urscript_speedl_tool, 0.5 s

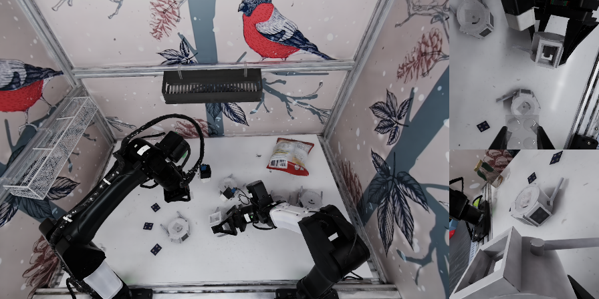R -36 795 324, -90 41 -12, 20 67 72, 78. L -142 635 356, 28 96 6, 26 -1 -97, 28. Camera 895, -2 76 65, 100 3 0

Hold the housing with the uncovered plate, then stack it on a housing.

speedl(in_tool([0.064, 0.012, 0.056, 0.44, 0.30, -0.17]), a=5) # right
rq_move(79) # right
speedl(in_tool([0.037, 0.013, 0.038, 0.01, 0.02, 0.01]), a=5) # left
rq_move(195) # left
